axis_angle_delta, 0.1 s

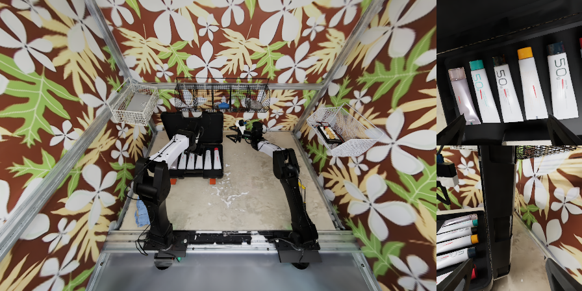R 597 -15 141, 28 96 -5, 96 -28 2, 79. L 454 222 129, 39 11 -91, -19 -96 -20, 93. Camera -45 63 797, 63 0 -78, 0 -100 0

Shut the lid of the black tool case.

right gripper: 7.9
left position: -3.6 2.4 0.6; rotation: 0.60 -0.31 -0.74 24.3; gripper: 9.3
